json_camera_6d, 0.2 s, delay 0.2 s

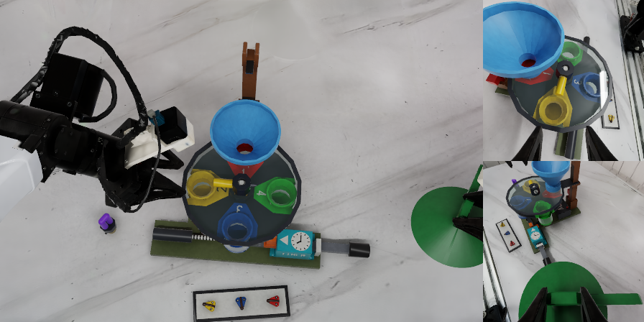R 287 64 665, -68 -12 73, 51 -78 35, 32. L -93 24 734, 74 27 61, 14 84 -53, 40. Camera 853, 1 -41 -91
{"right": {"position": [0.287, 0.064, 0.665], "rotation": [-0.526, -0.607, -0.596, 0.514, -0.785, 0.345], "gripper": 0.032}, "left": {"position": [-0.093, 0.024, 0.734], "rotation": [0.656, -0.476, -0.586, 0.136, 0.838, -0.529], "gripper": 0.040}}

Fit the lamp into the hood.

{"right": {"position": [0.287, 0.064, 0.665], "rotation": [-0.526, -0.606, -0.596, 0.514, -0.785, 0.344], "gripper": 0.000}, "left": {"position": [-0.142, 0.035, 0.739], "rotation": [0.749, -0.621, -0.232, 0.450, 0.734, -0.509], "gripper": 0.041}}
